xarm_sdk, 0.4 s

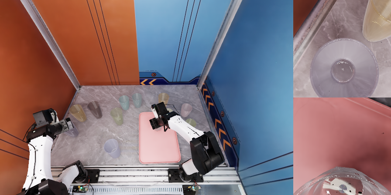R 314 -155 86, 41 20 -89, 43 -90 0, 82. L 231 429 184, 53 29 -80, 48 -88 1, 94. Camera -127 -87 880, 64 1 -77, -1 -100 -1
right.set_servo_cartesian([313.6, -155.4, 85.8, 179.8, -27.2, 25.8])
right.set_gripper_position(743)
left.set_servo_cartesian([231.4, 428.7, 183.6, 179.6, -37.0, 29.1])
left.set_gripper_position(850)

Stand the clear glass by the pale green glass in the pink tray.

right.set_servo_cartesian([315.4, -154.3, 79.8, 179.8, -27.0, 25.8])
right.set_gripper_position(603)
left.set_servo_cartesian([261.4, 443.7, 131.2, 179.8, -36.1, 29.4])
